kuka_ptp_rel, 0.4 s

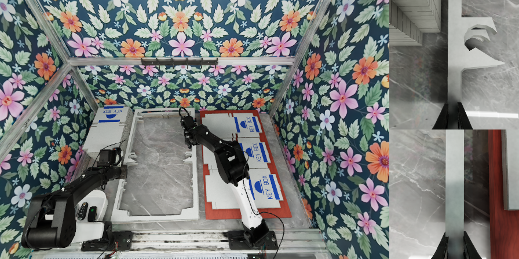R joints 31 135 108 -38 13 26, 497 -61 44, 47 1 -88, 2 -100 0, 17. L joints 0 79 35 -18 -1 -1, 304 308 49, 47 2 -88, 2 -100 -1, 13. Camera -107 -62 916, 62 0 -79, -1 -100 0

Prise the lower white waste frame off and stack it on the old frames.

R: PTP_REL {A1 -0.03, A2 0.01, A3 0.08, A4 0.07, A5 -0.02, A6 -0.05}
R: GRIP(0.0)
L: PTP_REL {A1 0.02, A2 -0.13, A3 -0.05, A4 0.01, A5 -0.05, A6 0.03}
L: GRIP(0.0)
